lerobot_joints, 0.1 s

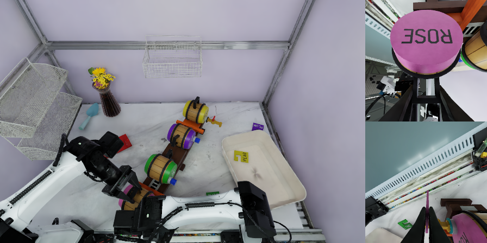R joints 89 100 85 -71 -2 -62, -2 30 128, -5 5 -100, 49 87 2, 4. L joints -29 73 67 -83 43 -93, 117 104 209, -33 -61 -72, 88 -47 -1, 44. Camera -126 -55 884, 64 -1 -77, -2 -100 0
{"right_j1.pos": 89.3, "right_j2.pos": 100.4, "right_j3.pos": 84.9, "right_j4.pos": -70.8, "right_j5.pos": -1.7, "right_j6.pos": -61.9, "right_grip.pos": 5, "left_j1.pos": -29.3, "left_j2.pos": 73.5, "left_j3.pos": 67.4, "left_j4.pos": -82.6, "left_j5.pos": 43.0, "left_j6.pos": -92.9, "left_grip.pos": 46}

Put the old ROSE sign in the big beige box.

{"right_j1.pos": 89.8, "right_j2.pos": 100.7, "right_j3.pos": 85.3, "right_j4.pos": -70.8, "right_j5.pos": -1.3, "right_j6.pos": -61.0, "right_grip.pos": 0, "left_j1.pos": -29.3, "left_j2.pos": 73.5, "left_j3.pos": 67.4, "left_j4.pos": -82.6, "left_j5.pos": 43.0, "left_j6.pos": -92.9, "left_grip.pos": 0}
